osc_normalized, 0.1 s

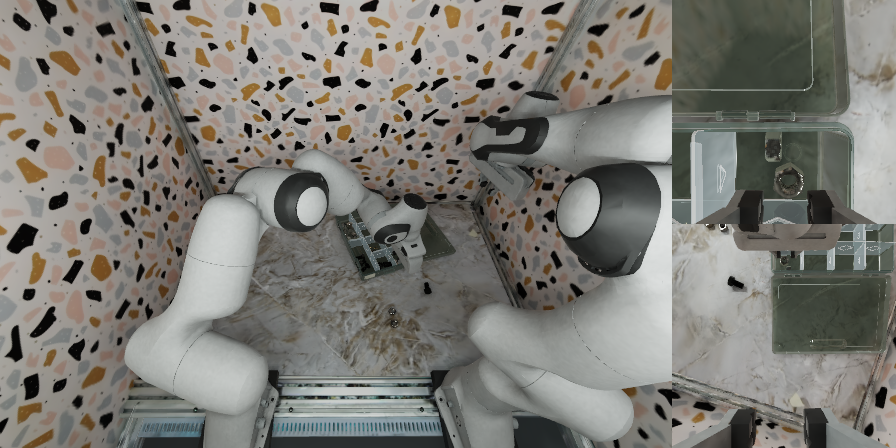R 502 -404 323, 0 1 -100, 94 33 1, 27. L 431 -167 51, 0 0 -100, -94 -33 0, 25. Camera -131 68 894, 65 -1 -76, 0 -100 1

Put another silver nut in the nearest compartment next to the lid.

[0.000, 0.000, 0.000, 0.000, 0.000, 0.000, 0.29, -0.030, 0.003, 0.066, 0.000, -0.001, 0.024, 0.35]
